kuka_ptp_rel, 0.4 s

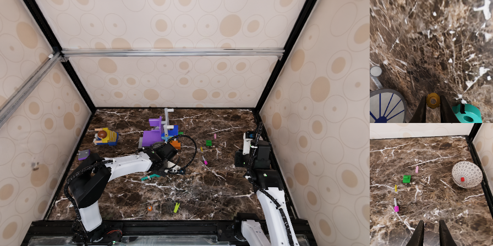R joints -3 49 46 -38 0 0, 278 -320 209, 76 -3 -65, -5 -100 -1, 21. L joints -48 108 66 -30 -11 63, 295 35 34, 36 -10 -93, -88 30 -37, 18. Camera -109 -58 888, 64 -1 -77, 0 -100 1

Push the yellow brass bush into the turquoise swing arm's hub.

R: GRIP(20.7)
L: PTP_REL {A1 12.95, A2 -11.36, A3 -20.38, A4 22.52, A5 23.93, A6 -16.25}
L: GRIP(13.1)
